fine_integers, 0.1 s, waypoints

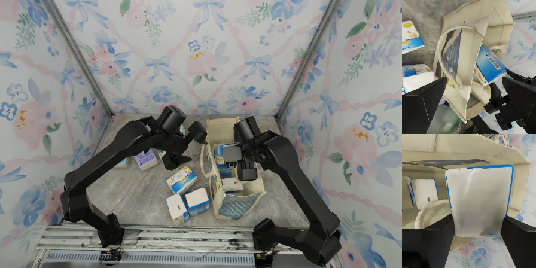R 246 -190 311, 55 12 -83, 82 10 56, 52. L 224 -34 345, 28 -63 -72, 34 -64 69, 86. Camera -126 -51 867, 63 1 -77, 3 -100 1
24615,-19031,31078,17794,20448,6702,5153,22434,-3443,34465,23213,5570,1785,8600

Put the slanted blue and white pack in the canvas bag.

24443,-19188,29519,17966,20808,6039,1116,22394,-2702,32469,24088,4480,1882,8560
